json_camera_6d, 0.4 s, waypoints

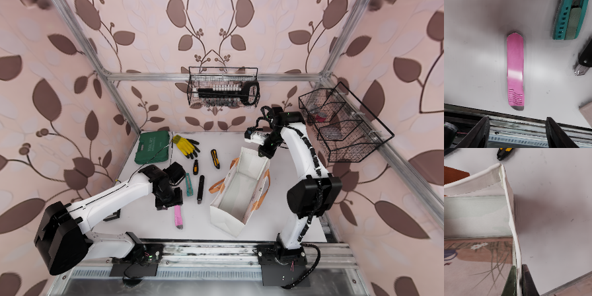R 184 29 708, -21 50 84, 49 -69 53, 4. L -220 262 686, 3 69 72, 97 -21 15, 60. Camera 798, 0 -63 -78
{"right": {"position": [0.184, 0.029, 0.708], "rotation": [-0.847, -0.523, 0.101, 0.489, -0.690, 0.534], "gripper": 0.004}, "left": {"position": [-0.220, 0.262, 0.686], "rotation": [-0.256, -0.690, 0.677, 0.966, -0.208, 0.154], "gripper": 0.060}}

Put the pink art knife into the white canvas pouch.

{"right": {"position": [0.181, 0.035, 0.712], "rotation": [-0.846, -0.521, 0.113, 0.489, -0.675, 0.552], "gripper": 0.000}, "left": {"position": [-0.223, 0.275, 0.708], "rotation": [-0.247, -0.749, 0.615, 0.969, -0.194, 0.154], "gripper": 0.061}}
